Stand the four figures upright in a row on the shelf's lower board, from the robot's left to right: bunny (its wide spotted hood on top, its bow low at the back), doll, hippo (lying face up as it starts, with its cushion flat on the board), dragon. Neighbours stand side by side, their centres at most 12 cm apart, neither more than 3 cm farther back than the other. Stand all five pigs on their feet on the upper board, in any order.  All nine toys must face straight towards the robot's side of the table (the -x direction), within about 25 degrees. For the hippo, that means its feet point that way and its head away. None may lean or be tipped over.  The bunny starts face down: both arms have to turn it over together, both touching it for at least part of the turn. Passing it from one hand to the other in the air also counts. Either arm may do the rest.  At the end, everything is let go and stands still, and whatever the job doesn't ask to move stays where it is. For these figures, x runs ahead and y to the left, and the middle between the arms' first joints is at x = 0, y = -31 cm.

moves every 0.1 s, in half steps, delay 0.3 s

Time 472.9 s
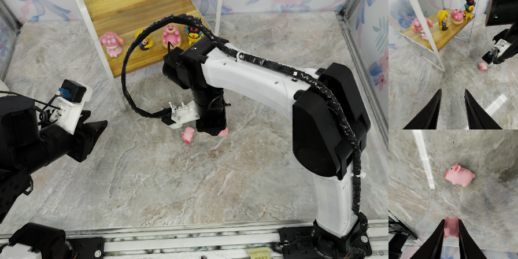C564 R509661327519598494502506600022 L449631320539560570584508446045

R496512491484540502500 L569492515519528508500
R493512490482542503500 L574492514519530508500
R493512490484538502500 L568486511519528505500
R493512490483540501500 L573484513521530504500
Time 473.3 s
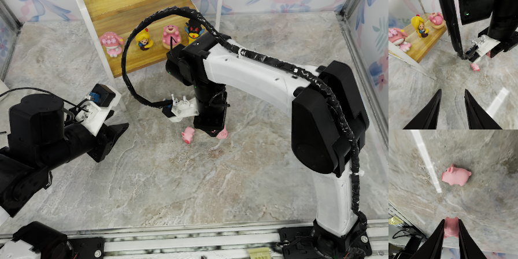C564 R508660326515598487520510597022 L460634321547560565574514434045

R491512492483540501500 L575480513522530503500
R491512492484538502500 L571476514522528503500
R492512493484536502500 L567472512521526501500
R492512493484534502500 L559462515522522499500
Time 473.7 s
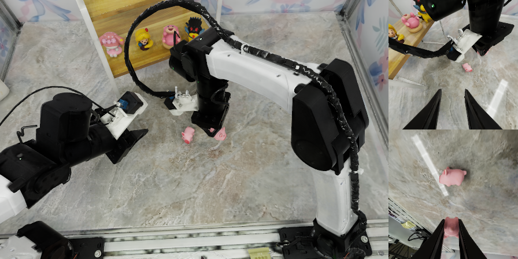C564 R507660326510598480537515592022 L470638320554562558561519423045

R492512493484532502500 L555462516518520497500
R494512495484528502500 L548468514515516496500
R495512496487526503500 L541470511512514496500
R493512498487522503500 L536472508512512496500
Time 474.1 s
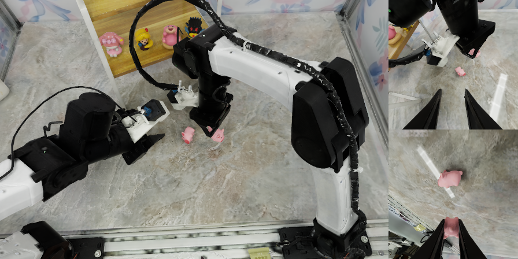C564 R506659326505597475551519584022 L479641319558563552549524416045

R493512498488520501500 L532472509511510494500
R493512498488520501500 L530472510509510496500
R494512499488520501500 L530474510508508494500
R496512501490516503500 L527472509508508494500
